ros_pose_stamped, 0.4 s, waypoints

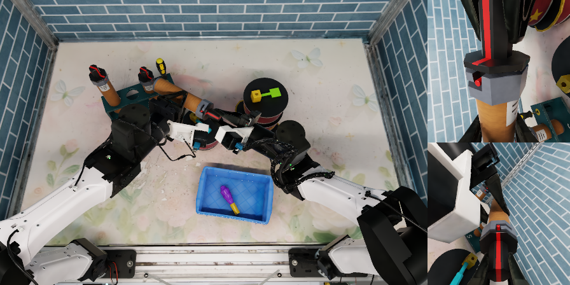R 329 -16 220, 53 85 0, 63 -39 67, 20. L 370 68 223, 81 -50 -30, -26 14 -95, 37. Camera 10 -12 845, 37 1 -93, 0 -100 -1
right_pose: {position: {x: 0.3292, y: -0.0157, z: 0.2197}, orientation: {x: -0.453, y: -0.543, z: -0.700, w: 0.099}}
right_gripper: {position: 0.0198}
left_pose: {position: {x: 0.3704, y: 0.0681, z: 0.2235}, orientation: {x: -0.399, y: 0.701, z: -0.519, w: 0.284}}
left_gripper: {position: 0.0369}

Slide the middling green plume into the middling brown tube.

right_pose: {position: {x: 0.3289, y: -0.0157, z: 0.2199}, orientation: {x: -0.453, y: -0.543, z: -0.700, w: 0.100}}
right_gripper: {position: 0.0082}
left_pose: {position: {x: 0.3666, y: 0.0627, z: 0.2235}, orientation: {x: -0.404, y: 0.698, z: -0.517, w: 0.288}}
left_gripper: {position: 0.0262}
